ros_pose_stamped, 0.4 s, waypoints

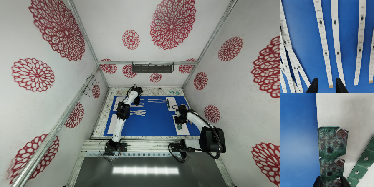R 213 -310 47, 3 0 -100, -4 -100 0, 23. L 431 123 66, 1 0 -100, 99 -14 1, 24. Camera -94 83 881, 65 0 -76, 0 -100 0
right_pose: {position: {x: 0.2133, y: -0.3101, z: 0.0468}, orientation: {x: -1.000, y: 0.022, z: -0.013, w: 0.000}}
right_gripper: {position: 0.0231}
left_pose: {position: {x: 0.4308, y: 0.1226, z: 0.0663}, orientation: {x: 0.754, y: 0.657, z: 0.002, w: 0.001}}
left_gripper: {position: 0.0240}

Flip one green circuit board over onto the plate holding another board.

right_pose: {position: {x: 0.2114, y: -0.3079, z: 0.0252}, orientation: {x: -1.000, y: 0.022, z: -0.004, w: 0.000}}
right_gripper: {position: 0.0179}
left_pose: {position: {x: 0.4329, y: 0.1294, z: 0.0678}, orientation: {x: 0.950, y: 0.312, z: 0.005, w: 0.001}}
left_gripper: {position: 0.0231}
